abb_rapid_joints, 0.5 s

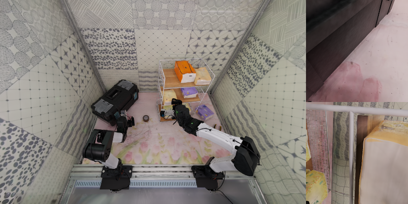R joints 43 81 57 2 32 -82, 375 -82 252, 94 14 -33, 31 10 94, 93. L joints -6 90 22 40 -10 -6, 378 289 62, 88 6 -47, 9 -100 3, 93. Camera -119 76 892, 63 -1 -77, 0 -100 1
T_ROB_R: MoveAbsJ [42.5,80.7,57.3,1.8,32.1,-81.6], vmax, fine, tool0;
T_ROB_R: g_MoveTo 93.0;
T_ROB_L: MoveAbsJ [-6.5,89.9,21.9,40.2,-9.9,-5.8], vmax, fine, tool0;
T_ROB_L: g_MoveTo 93.0;

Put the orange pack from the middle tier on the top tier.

T_ROB_R: MoveAbsJ [42.5,78.6,59.1,2.3,34.3,-80.9], vmax, fine, tool0;
